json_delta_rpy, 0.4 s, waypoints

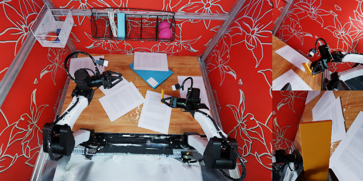R 233 -154 159, 30 87 -39, 34 -48 -81, 29. L 283 113 334, 22 -98 5, -79 -15 59, 65. Camera -121 23 939, 47 0 -88, 3 -100 2

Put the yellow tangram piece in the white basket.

{"right": {"position": {"x": 26.5, "y": 130.3, "z": 97.3}, "rotation": {"roll": 12.1, "pitch": -22.1, "yaw": 19.6}, "grip": 0.16}, "left": {"position": {"x": -3.3, "y": -0.3, "z": 0.5}, "rotation": {"roll": 0.0, "pitch": -1.5, "yaw": 0.3}}}
